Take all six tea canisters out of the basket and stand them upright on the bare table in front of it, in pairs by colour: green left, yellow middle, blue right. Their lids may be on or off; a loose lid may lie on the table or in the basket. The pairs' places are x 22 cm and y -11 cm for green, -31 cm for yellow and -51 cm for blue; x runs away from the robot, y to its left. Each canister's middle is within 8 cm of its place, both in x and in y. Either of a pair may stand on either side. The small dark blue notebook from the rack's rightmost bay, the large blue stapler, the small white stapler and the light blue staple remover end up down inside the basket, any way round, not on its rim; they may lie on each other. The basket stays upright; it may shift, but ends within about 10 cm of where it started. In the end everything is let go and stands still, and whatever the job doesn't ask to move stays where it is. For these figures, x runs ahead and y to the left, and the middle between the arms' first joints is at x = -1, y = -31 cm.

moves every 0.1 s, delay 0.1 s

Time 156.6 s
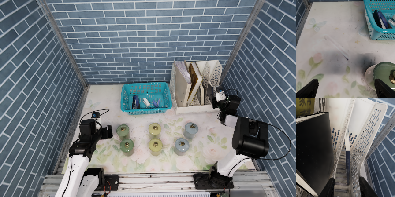C551 R609681410498524597594468510040 L429685351499566575600500502089

hold
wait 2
R500501502
R500502505
R501504513
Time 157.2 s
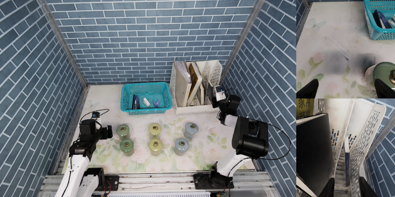C551 R609681410499524597594467509040 L429685351499566575600500502089

R502505519
R502506525
R501505526
R500503518
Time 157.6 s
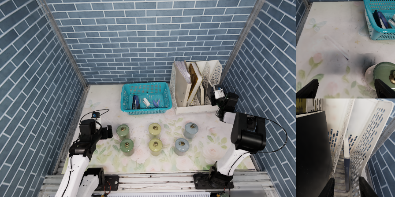C551 R610683417498524597594467510040 L429685351499566575600500502089

R500503516
R500503515
R501503514
R500504512
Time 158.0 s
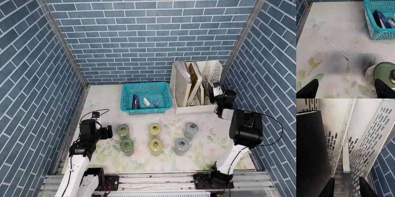C551 R609683423498523597594467509040 L429685351499566575600500502089

R500504510
R500504510
R500505509
R500505506
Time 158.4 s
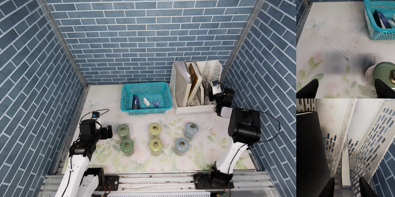C551 R609684426499522597594467509040 L429685351499566575600500502089

R500505505
R500505506
R500506505
R500507502
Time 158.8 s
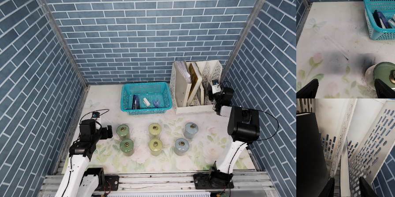C551 R609683428499522598594467509040 L429685351499566575600500502089

R500507500497500501500
R500507499
R500507499
R500507499
R500506499498500501460
R500505499498500501460
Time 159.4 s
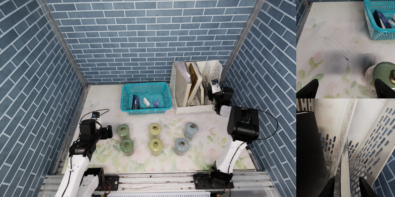C551 R609684429499523597594467509029 L429685351499566575600500502089

R500503500499500501482
R500502500499500501492
R500502500499500500492
R500503500499500500492
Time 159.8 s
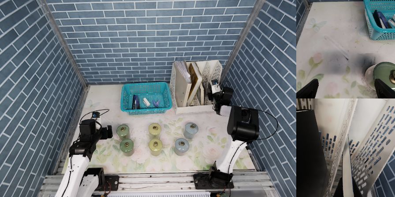C551 R609685429499523597594467509009 L429685351499566575600500502089

R500502499
R500503499
R500502499
R500502499
R500502499
R500502499
R500502499
R500502499
R500502499
R500502499
R500502499
R500502500
R500502500
R500502500
R500502500
hold
R500502499
R500502499
R500502500
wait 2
R500502499
hold
R505498499500500502492
R509493499499501503492
R513486500499501506492
R514480500499501509492
R514472500499501511492
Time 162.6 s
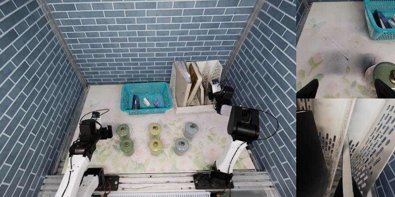C551 R610684429498525597595469510009 L429685351499566575600500502089

R513464499500501512492
R510449495502501510492
R507434491504500507492
R507419480507500505492
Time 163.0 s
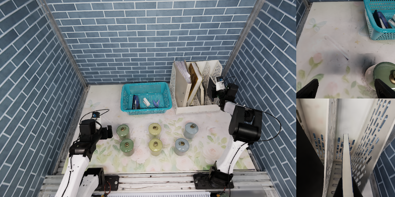C551 R614682429497531595597480510009 L429685351499566575600500502089

R504423484511499502492
R501428491514498500492
R502421486516498500492
R503419470515498501492
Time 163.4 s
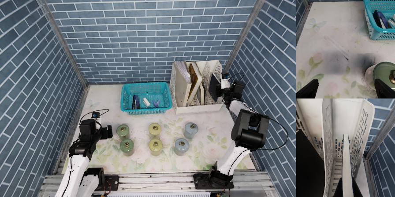C551 R616675424497535593599485509009 L429685351499566575600500502089

R503421473516498500492
R502427481517498498492
R499433475516497498492
R495448465512497502492
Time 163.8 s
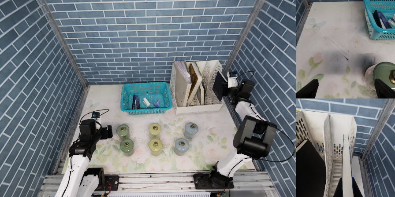C551 R619663416498532595599487507009 L429685351499566575600500502089

R491447454511497505492
R493442451512498505492
R492446467513497503492
R487454469511497505492
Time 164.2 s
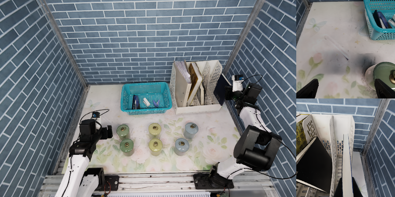C551 R618658404496533594600494506009 L429685351499566575600500502089

R484461466508497507492
R481464457506498510492
R486461467508498506492
R483459468509498507492
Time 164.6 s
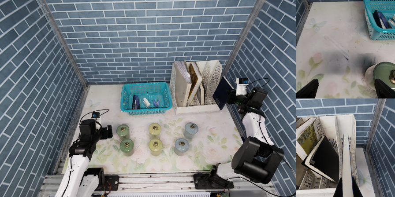C551 R615655393494534594600504505009 L429685351499566575600500502089

R479464467508498509492
R476468460506499512492
R480467469507498509492
R476466471507498509492
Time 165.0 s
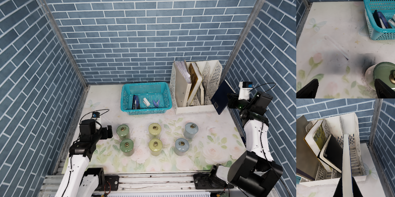C551 R611652382492536593599515503009 L429685351499566575600500502089

R472470471505498511492
R467472466503499513492
R462470465503499515492
R459472467502500516492
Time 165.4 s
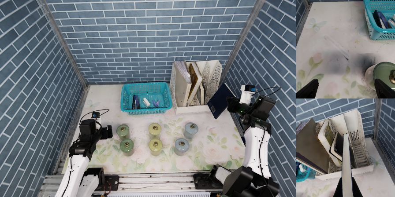C551 R605649373490537592596527500009 L429685351499566575600500502089

R460477472502500516492
R461480475501501516492
R462482478500503517492
R466482481500504515492
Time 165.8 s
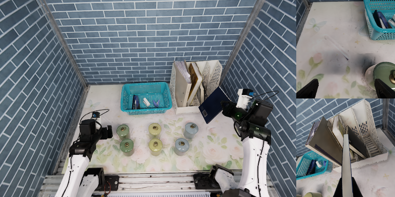C551 R592646364483540590591542498009 L429685351499566575600500502089

R464482484500506516492
R465481487500508516492
R469479490502508515492
R471477493502510516492
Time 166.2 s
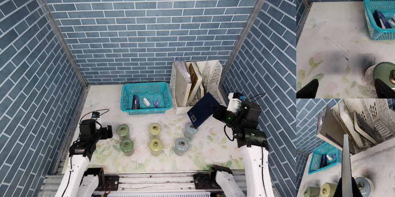C551 R577648358476547585583555493009 L429685351499566575600500502089

R471475497503512517492
R472472499504512516492
R472470504505513518492
R473468508505516520492
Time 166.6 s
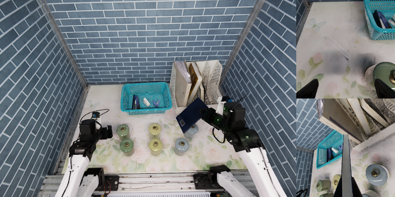C551 R565651355473553580578561486009 L429685351499566575600500502089

R474467510506515520492
R471467514506515521492
R471468518505516523492
R470467519506515523492
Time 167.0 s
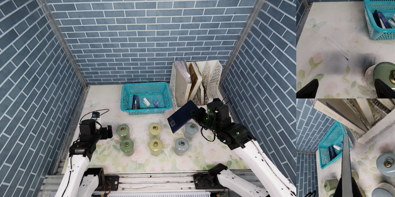C551 R552654355475560576569566471009 L429685351499566575600500502089

R467464521508514525492
R465463525508515526492
R463463527508514526492
R461465530507513527492
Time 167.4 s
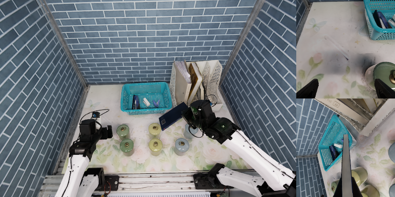C551 R543658357476564573561569460009 L429685351499566575600500502089

R461466532507513527492
R459467534506513527492
R469464527509510524492
R469465529509510523492
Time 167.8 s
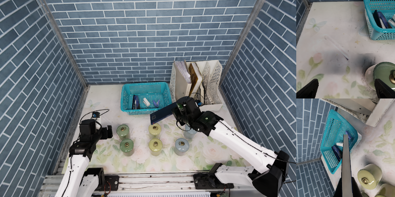C551 R531662365476567570546572448009 L429685351499566575600500502089

R469466531508510523492
R462470537507510524492
R468469530508508521492
R470470531508507521492
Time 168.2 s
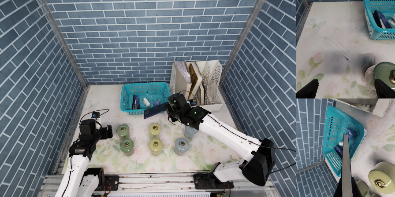C551 R523665371476568569535573441009 L429685351499566575600500502089

R469469535508507522492
R464471542507508523492
R471470535508507520492
R473472535508505519492
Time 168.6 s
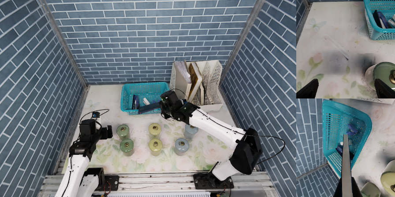C551 R515669378475569568526572436009 L429685351499566575600500502089

R474473538509505518492
R470475546509505518492
R474473538510504517492
R476475538511502515492
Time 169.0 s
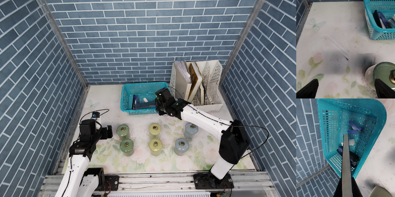C551 R510675386474570566520571432009 L429685351499566575600500502089

R477474540512502514492
R474476549513502514492
R478473541512501513492
R480475541512501512492
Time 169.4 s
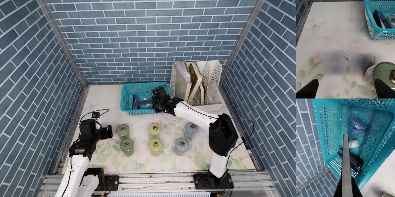C551 R505681395474570566517571431009 L429685351499566575600500502089

R481474543512501512492
R479476551513500512492
R483474542513500511492
R485478541513500510492
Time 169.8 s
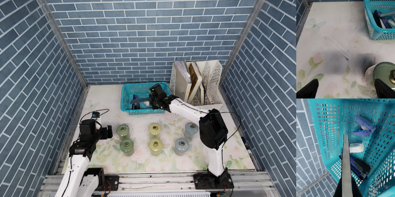C551 R502685402474570566515571431009 L429685351499566575600500502089

R485478543513499510492
R483476549514499511492
R485484544513499510492
R489490537512499508492
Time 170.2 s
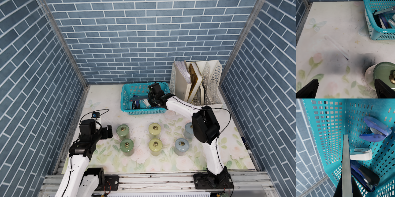C551 R499691413472569567513572432009 L429685351499566575600500502089

R490492528511499507492
R491494522509499505492
R493495517508500504492
R494496514507500503492
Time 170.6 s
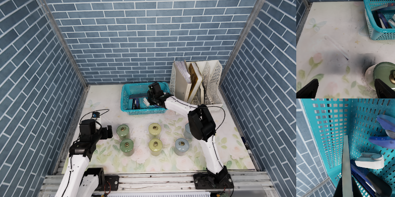C551 R498693418470565570511575435009 L429685351499566575600500502089

R496495512506500503492
R498494510505500502492
R499493509505500502492
R499493508504500502492
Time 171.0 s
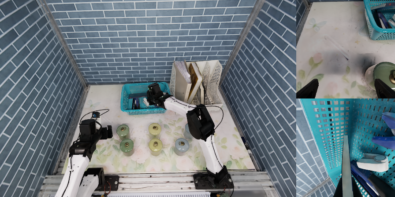C551 R497694420469563571510576436009 L429685351499566575600500502089

R500494507503500501514
R500495506502500501506
R502497502498499499518
R503494501496500499510
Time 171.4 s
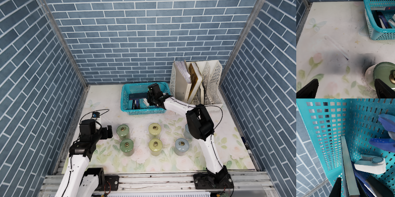C551 R497697420470565570511575435019 L429685351499566575600500502089

R503491499495500498522
R503490499494500499515
R503493498494500499508
R503494499495500500500
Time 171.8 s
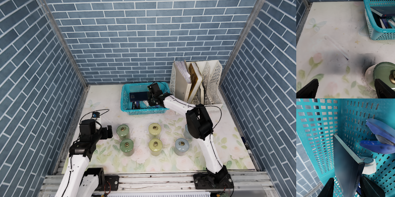C551 R498699418473572564515569429042 L429685351499566575600500502089

R503497498495500499513
R503499498494500499513
R503499498494501499506
R503498498495501500500
